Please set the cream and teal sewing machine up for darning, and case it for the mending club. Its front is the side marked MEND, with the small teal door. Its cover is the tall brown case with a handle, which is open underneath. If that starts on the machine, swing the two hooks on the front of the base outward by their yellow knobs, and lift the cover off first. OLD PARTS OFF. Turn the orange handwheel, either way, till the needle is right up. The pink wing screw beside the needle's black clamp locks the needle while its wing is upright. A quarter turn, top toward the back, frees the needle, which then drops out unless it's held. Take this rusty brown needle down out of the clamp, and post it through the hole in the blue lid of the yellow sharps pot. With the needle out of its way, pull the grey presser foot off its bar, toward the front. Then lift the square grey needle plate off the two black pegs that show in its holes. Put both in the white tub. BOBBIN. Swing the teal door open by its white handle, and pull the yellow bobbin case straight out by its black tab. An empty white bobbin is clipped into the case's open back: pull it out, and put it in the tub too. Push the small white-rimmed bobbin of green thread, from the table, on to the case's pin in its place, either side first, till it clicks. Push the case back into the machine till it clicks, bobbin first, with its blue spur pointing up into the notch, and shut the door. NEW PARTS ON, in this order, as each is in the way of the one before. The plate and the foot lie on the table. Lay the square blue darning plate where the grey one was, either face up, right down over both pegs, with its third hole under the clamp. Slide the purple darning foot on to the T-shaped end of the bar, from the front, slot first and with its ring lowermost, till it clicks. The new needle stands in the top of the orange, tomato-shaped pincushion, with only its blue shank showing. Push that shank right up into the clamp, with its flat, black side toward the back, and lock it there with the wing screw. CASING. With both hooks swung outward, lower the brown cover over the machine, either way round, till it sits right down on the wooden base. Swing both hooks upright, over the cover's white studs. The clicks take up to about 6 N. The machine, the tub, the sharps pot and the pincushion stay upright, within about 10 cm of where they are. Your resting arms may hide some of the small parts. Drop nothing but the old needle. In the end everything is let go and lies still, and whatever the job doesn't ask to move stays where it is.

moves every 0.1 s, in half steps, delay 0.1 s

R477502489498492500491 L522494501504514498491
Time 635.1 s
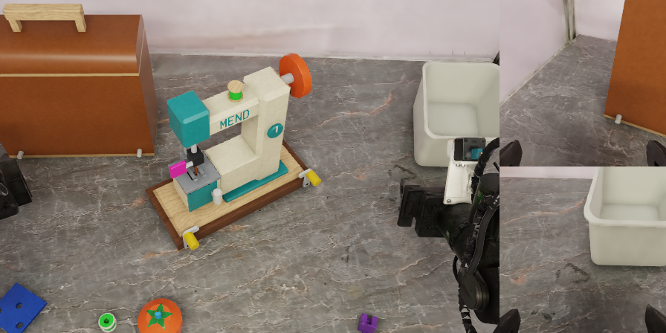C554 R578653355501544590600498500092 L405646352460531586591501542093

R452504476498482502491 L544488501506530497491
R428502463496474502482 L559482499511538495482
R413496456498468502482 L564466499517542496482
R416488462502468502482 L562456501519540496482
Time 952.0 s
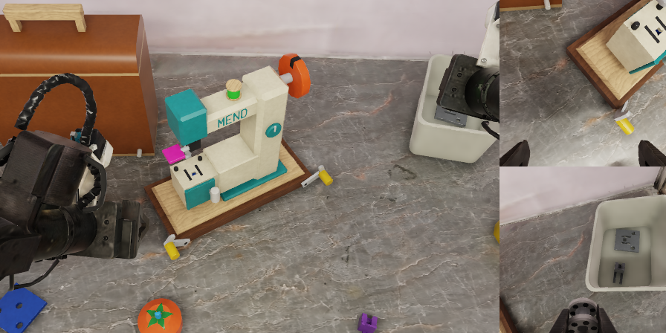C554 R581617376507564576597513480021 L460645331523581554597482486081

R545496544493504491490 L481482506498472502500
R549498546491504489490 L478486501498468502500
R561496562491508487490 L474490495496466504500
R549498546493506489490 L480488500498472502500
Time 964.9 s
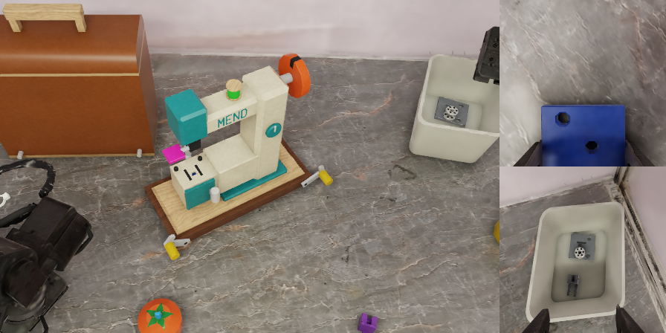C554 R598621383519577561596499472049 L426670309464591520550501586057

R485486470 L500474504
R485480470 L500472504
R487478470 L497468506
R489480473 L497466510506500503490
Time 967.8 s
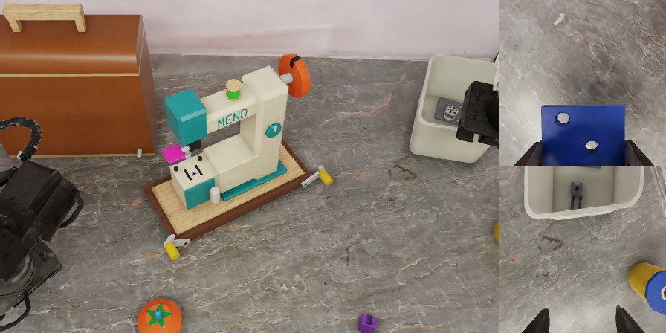C554 R585628353512594533595499468049 L429655314469591528570501571057

R437518450473510493500 L533498542503552490490
R439524455475508491500 L528498536505542491490
R444526449481508490500 L528498534505540491490
R453526440486510486500 L529498532505540493490
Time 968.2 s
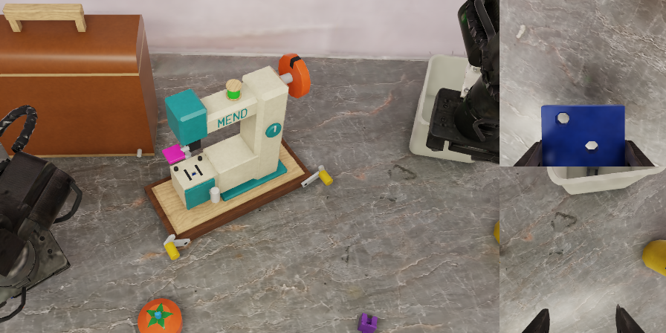C554 R573629349515595528595494468049 L432654318477591533583501556057

R449526434488510484500 L529500532503540492490
R444516429496508485500 L529502532503542492490
R450508428500508486500 L528502534503542490490
R458510425502510486500 L528502534505542491490
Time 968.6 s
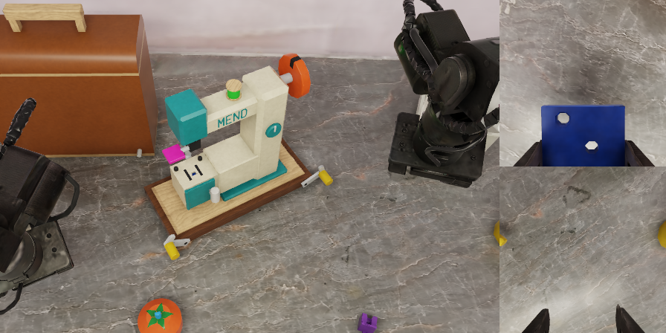C554 R562632341519594527595489469049 L433654321483592536591501542057

R462512425506508485500 L530502534505542491490
R467516424508508485500 L530502536505544493490
R471518424512506485500 L530504536505542493490
R477516425516506488500 L530502536505542493490
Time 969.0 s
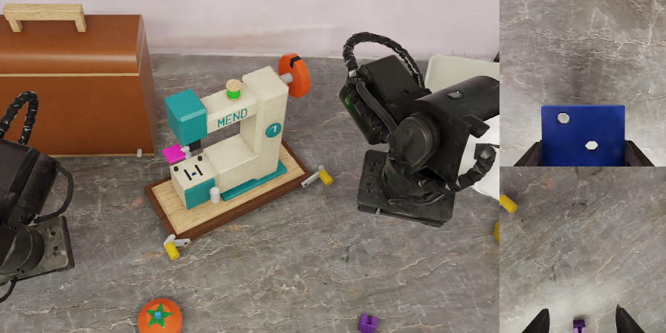C554 R553634329523592533595487471049 L435655323490592537597501525057

R481518425519506490500 L532498538505544491490
R485520426521506490500 L534496540507544491490
R490524426523506495500 L533492544509544491490
R497528425523504497500 L533492544509544491490
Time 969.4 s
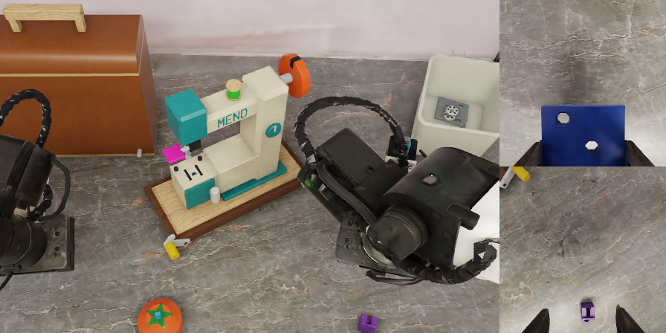C554 R546637316522587543596490473049 L437656326497593537600500506057

R503530426524504499500 L533490544509542489490
R506534428522504501500 L533490544509544489490
R510538433520504504500 L533490544509544489490
R513540441515504506500 L531492542509542489490
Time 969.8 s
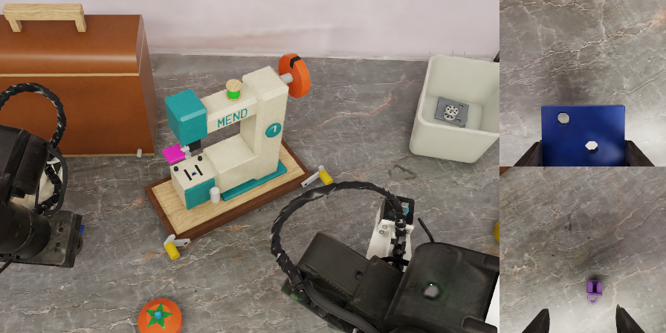C554 R543643303515583553597497477049 L439656329505593535599500488057

R510546451507508505500 L535492546509548489490
R505554458500512504500 L537490549509554489490
R510554487498512500500 L538490553511558489490
R515552508499510494500 L538490551511560489490
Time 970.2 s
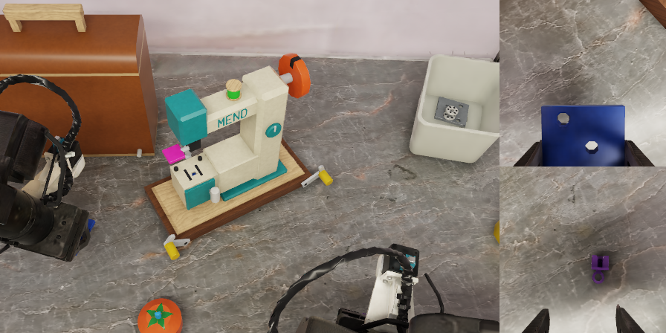C554 R542651296509583555597506475049 L442656334514594532593498463057

R526542515497506488500 L537496549511560489490
R533538514496504483500 L537502549511560489490
R531526508496500481500 L530518550513552491490
R526518501494498481500 L526530549515544494490
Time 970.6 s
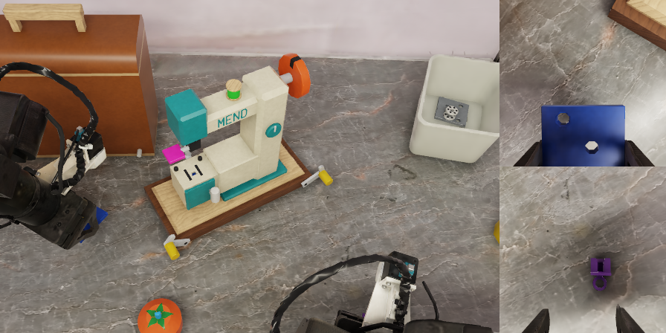C554 R543655298510582556596507472049 L444658339521593529583498444057

R522512499494498481500 L523522541515530492490
R525512497494500481500 L520520535515518490490
R525512497494500481500 L519518530516510488490
R527510497494500483500 L517524524514508487490
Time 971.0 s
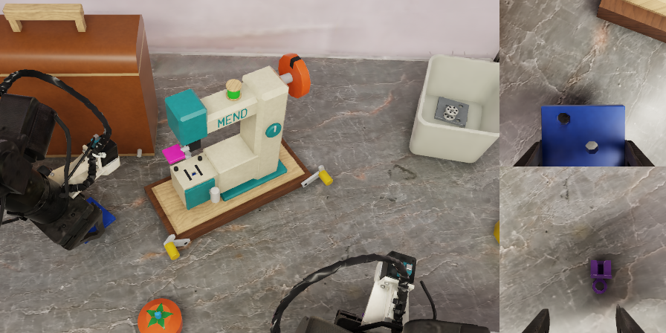C554 R543656298511582556596505473049 L445662343523593529576501435057

R525508497496500485500 L515534512507506489490
R519504496497500488500 L513534506503504488490
R515504496497498492500 L513526506503504488490
R508502497499500494500 L513518508505504489490
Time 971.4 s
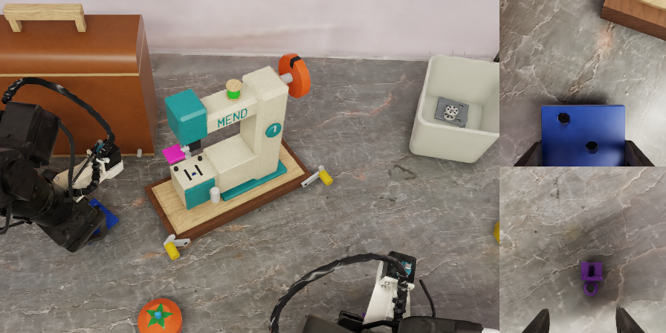C554 R545657298515583554596500473049 L445667343523593529576501434057

R504498498 L511516505503504488490
L512520501503504488490
L512524499501504488490
L512524497499502488490
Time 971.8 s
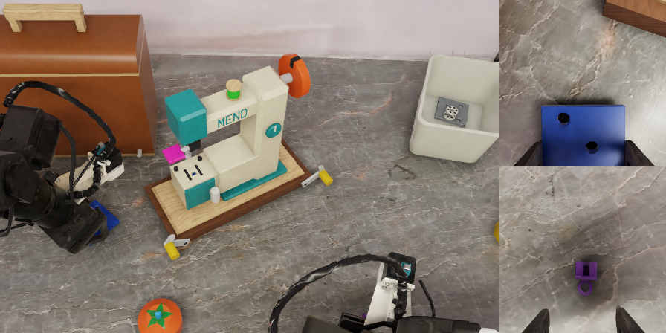C554 R546657298516583553596498473049 L445669342523593528575501434057

L512518499501502488490
R498498504 L514512502503502488490
L512510501503502488490
L512510499501502488490
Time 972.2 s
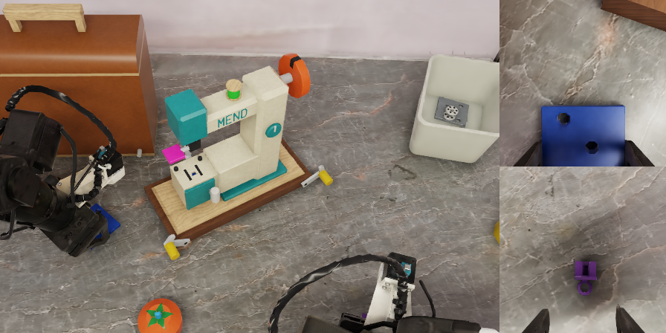C554 R546657298516583553596498473049 L446669343524593529575501434057

L512510499501502488490
L512510499501502488490
L510510499501502490490
L508508499499502494490
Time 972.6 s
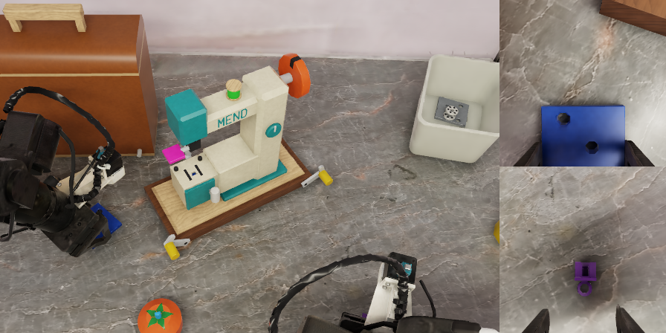C554 R546657298517583554596498473049 L446670343528591530575499434057

L505508495
L503508492
L501508492
L501508492
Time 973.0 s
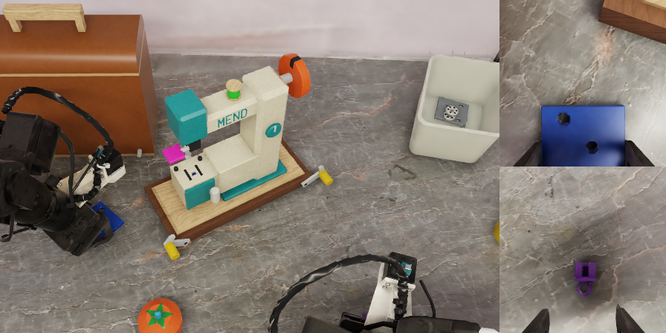C554 R546657298517583554596498473049 L447670344529591531575499434057

L501508492
L501506492
L501506492
L501508492
L501506492
L500502496498500500490
L500500502
L500500502500500498527
L500500500500500500527
L498500502500498500519
L492502501
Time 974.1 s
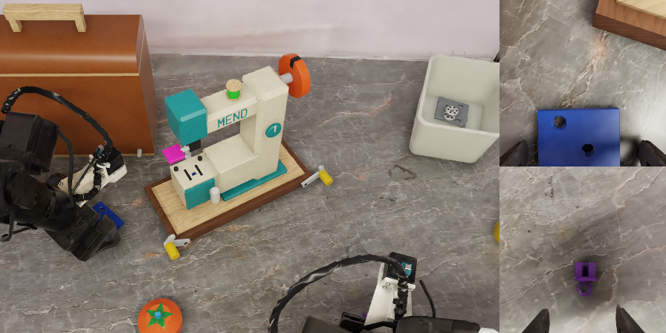C554 R546657298517583554596498473049 L448669344531590530574497433083

L492502501
L492502501
R495508509502500504500 L492486497498498504500
R492516519503502508500 L493472493496498504500
R495524526503504508500 L496454496500498498500
R501534524 L500438498507498493500
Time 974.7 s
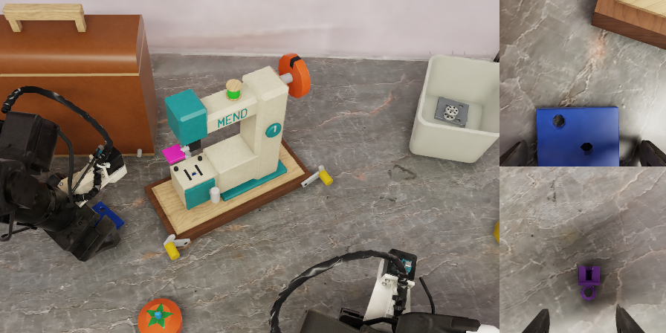C554 R545657300516582555595502470049 L448669343531591528574496433083

R506538521 L501430510524500483500
R504540519 L503426525541500475500
R502540518 L505430529552502470500
R500540516 L507432539558504469500
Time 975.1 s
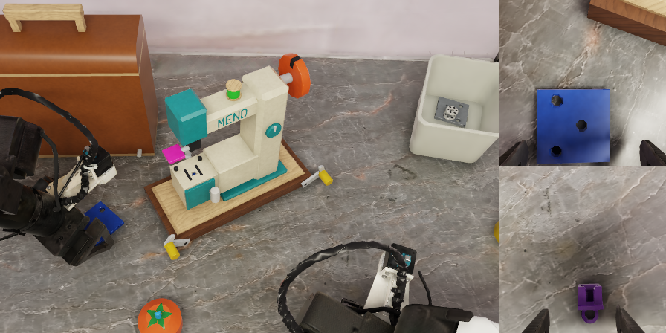C554 R547662304517582555595501469049 L446667340537587534575493435083

R505538511496494500500 L509430543562504469500
R507536505494494497500 L507426543562506469500
R506528499494494499500 L505426541560506473500
R503522494494496501500 L505422541559506475500
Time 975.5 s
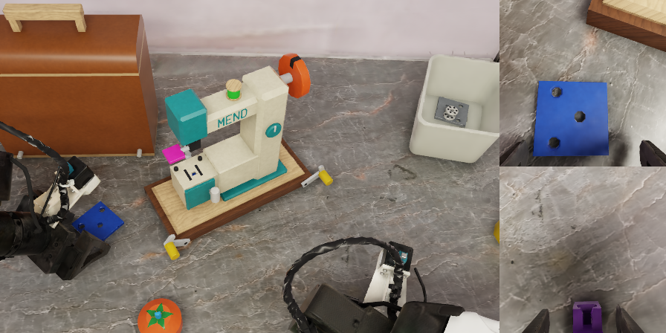C554 R549666306519581555595499469049 L445667339547575547576493435083

R499516494494496503500 L506424539557506476500
R497514492494496503500 L506424535557504476500
R499514492494496503500 L504426535555504478500
R497516490494496503500 L502428532553504480500
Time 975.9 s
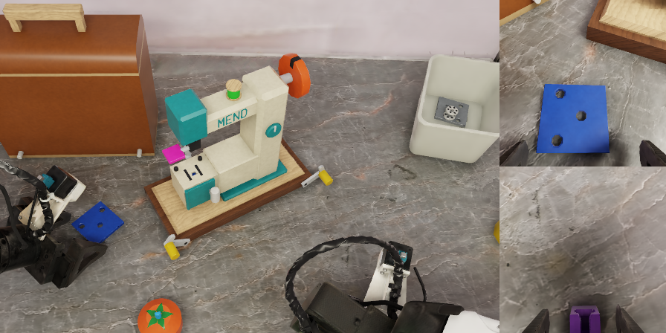C554 R549666306519582555595499470049 L444665338555560558575495435083

R499514492496498502500 L500434532548504482500
R499510494 L501440528544504483500
R498504496 L501446524540504485500
L501446524538502486500
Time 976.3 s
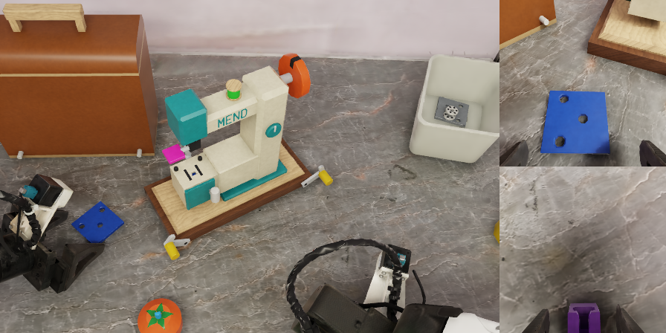C554 R549668306518583554595499470049 L444665338558551564576495435083

L501450524531502490500
L499454522527502491500
L498460520523500493500
L498464518519500494500
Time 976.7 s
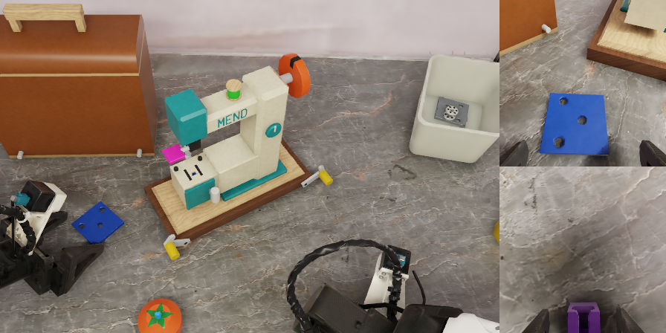C554 R549668305518583553595499470049 L443665338560545566576494435083

L500464518518502498500
L502460520518502498500
L500460520520502500500
L500460520518502500500
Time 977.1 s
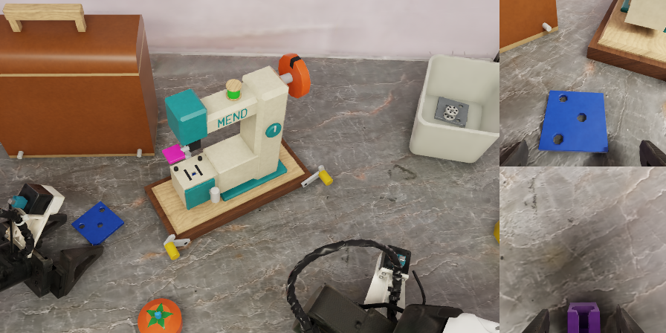C554 R549668305518583553595499470049 L443665337560545566576493436083

L500460520518502500500
L500464518516502500500
L500468518516502500500
L498474516512500501500
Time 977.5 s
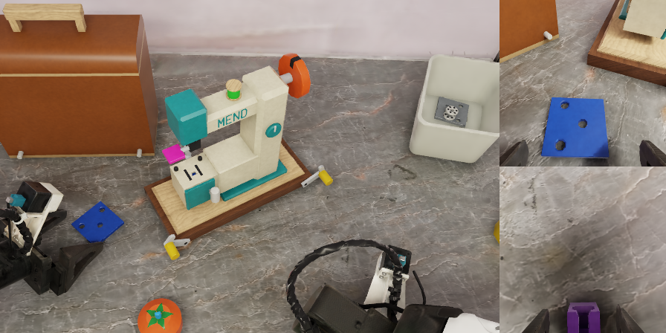C554 R549668305518583553595499470049 L444662339561541568576496435083

L499484512508500501500
L499490508
L500498504
hold
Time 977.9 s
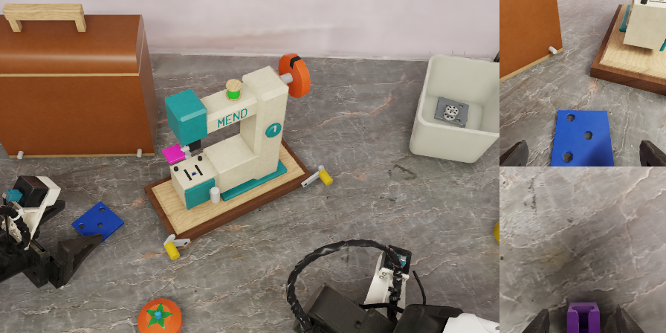C554 R549668305518583553595499470049 L443660340561538569575499434083

hold
hold
R500500502500498500491
R500500502500500500491
R500500502500500500482
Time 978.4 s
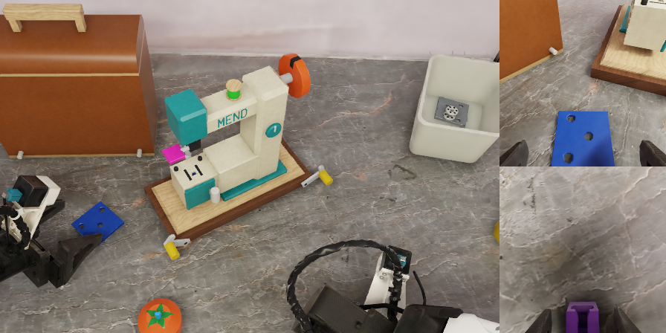C554 R549668305518583553595499470041 L443660340561538569575499434083

R498500502500500500482
R498500502500500500482
R498500502500500500483
R498500502500500500488
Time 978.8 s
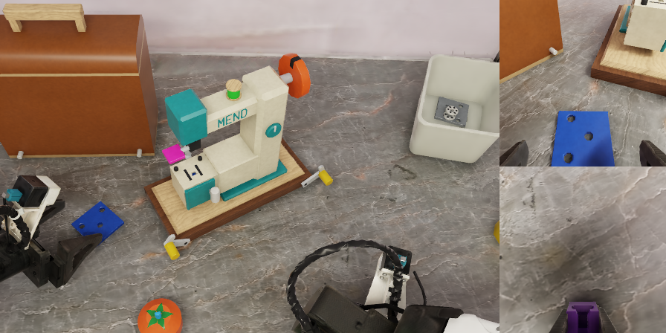C554 R549668305518583553595499470021 L443660340561538569576499434083

R498500502500500500489
R498500502500500500491
hold
R506486497496500498490
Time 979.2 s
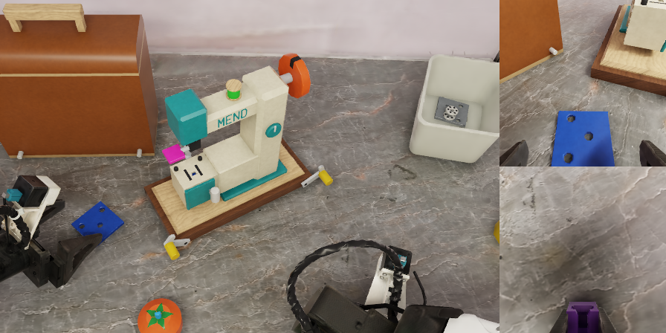C554 R549668305518583553595499470021 L443660340561538569575499434083

R515470492495500493490
R513454493495500493490 L500506504502500500500
R504442496 L499510510506500503500
R495440505500500502490 L501520510
